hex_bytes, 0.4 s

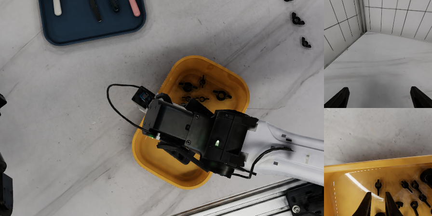R 17 733 73, -28 94 20, 58 0 81, 23. L -395 673 131, -57 32 76, 79 -3 61, 92. Camera 772, -1 99 15, 100 1 0

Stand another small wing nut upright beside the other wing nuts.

7EC80183280380A801BE3800800800800800800000
